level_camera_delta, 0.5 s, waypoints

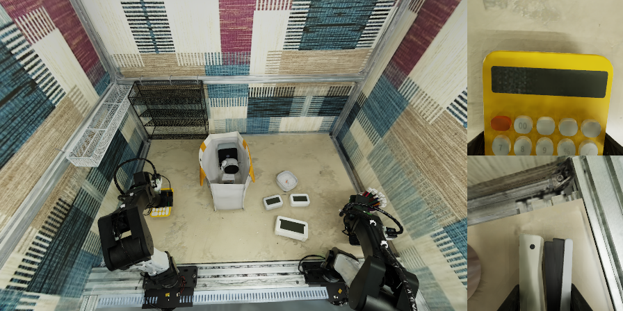R 510 838 242, 55 84 -4, -20 8 -98, 40. L -345 850 408, -1 94 35, 99 -3 10, 91. Camera 883, -1 78 63, 100 1 0

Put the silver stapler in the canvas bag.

R496423479501500499495 L520418497501499503496
